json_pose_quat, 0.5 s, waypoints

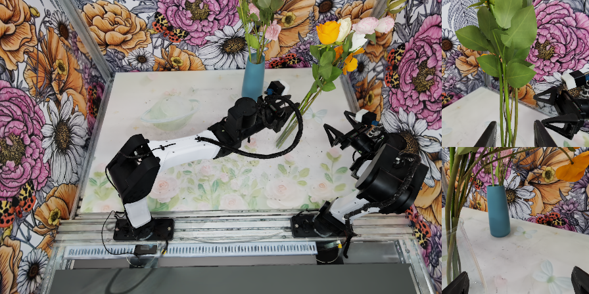R 318 -368 185, 85 53 0, 53 -85 -1, 95. L 300 -179 314, 51 -86 1, -86 -51 5, 35. Camera -160 22 888, 48 1 -88, -1 -100 -2
{"right": {"position": [0.318, -0.368, 0.185], "rotation": [0.200, -0.681, -0.192, -0.678], "gripper": 0.095}, "left": {"position": [0.300, -0.179, 0.314], "rotation": [0.366, 0.620, -0.336, 0.607], "gripper": 0.035}}

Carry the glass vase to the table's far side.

{"right": {"rotation": [0.199, -0.681, -0.192, -0.679], "gripper": 0.094}, "left": {"position": [0.295, -0.150, 0.243], "rotation": [0.362, 0.631, -0.385, 0.568], "gripper": 0.064}}
